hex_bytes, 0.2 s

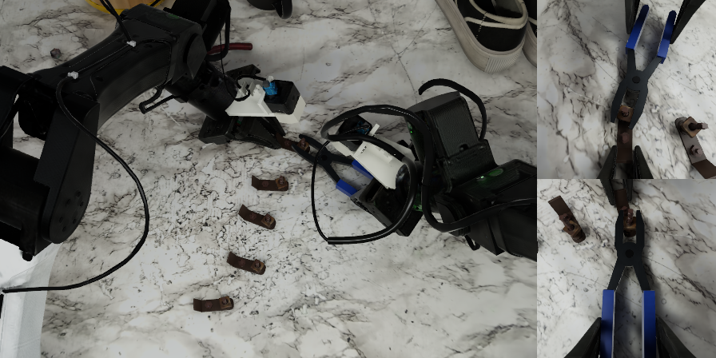R 118 831 298, -46 83 32, 58 0 82, 46. L -5 842 373, 70 68 -24, -33 1 -94, 14. Camera 858, -1 94 35, 100 1 0

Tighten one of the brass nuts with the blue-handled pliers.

8078128027828018CDA28802800803800800800FFF
